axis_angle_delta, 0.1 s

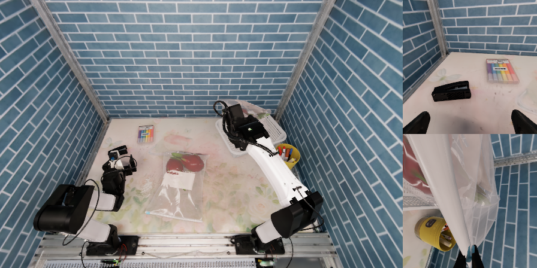R 374 -292 335, 65 -60 -47, 22 -44 87, 7. L 358 333 115, 96 23 -17, 23 -97 -5, 94. Camera -126 -62 889, 64 0 -77, -1 -100 0

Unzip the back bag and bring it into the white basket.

right position: 0.4 -0.1 0.3; rotation: -0.32 -0.78 -0.54 1.8; gripper: 0.0
left position: 0.0 0.0 0.0
